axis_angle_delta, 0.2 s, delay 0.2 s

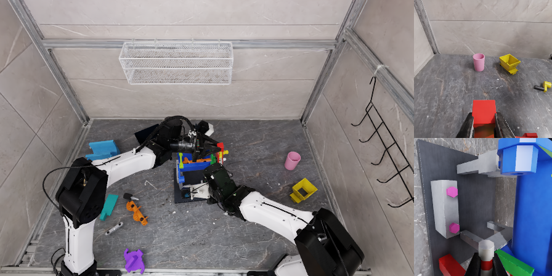R 306 -73 120, 65 34 -68, 70 8 71, 13. L 396 -107 219, 12 -96 -24, -99 -12 -1, 22. Camera -115 -77 873, 65 1 -76, 1 -100 0

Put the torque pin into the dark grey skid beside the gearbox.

right position: -0.1 -0.4 -0.1; rotation: -0.79 0.20 -0.58 3.2; gripper: 0.0
left position: 0.0 0.0 0.0; gripper: 0.0
